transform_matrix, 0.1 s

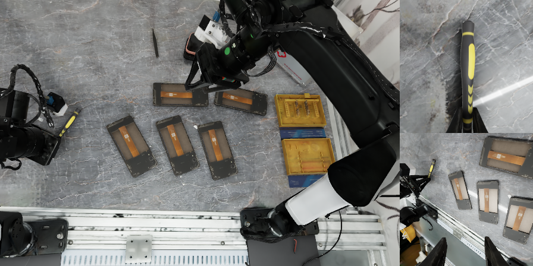R 274 -82 217, -11 51 -85, 16 -84 -53, 43. L 220 255 21, 31 -17 -94, -47 -88 1, 12. Camera -8 10 707, 34 -17 -93, -6 -99 15
right matrix: 0.982 0.156 -0.110 0.274 0.191 -0.836 0.515 -0.082 -0.011 -0.526 -0.850 0.217; gripper: 0.043
left matrix: 0.826 -0.471 0.310 0.220 -0.439 -0.882 -0.172 0.255 0.354 0.006 -0.935 0.021; gripper: 0.012

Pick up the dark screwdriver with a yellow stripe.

right gripper: 0.042
left matrix: 0.744 -0.582 0.328 0.223 -0.490 -0.809 -0.325 0.243 0.454 0.081 -0.887 0.075; gripper: 0.000
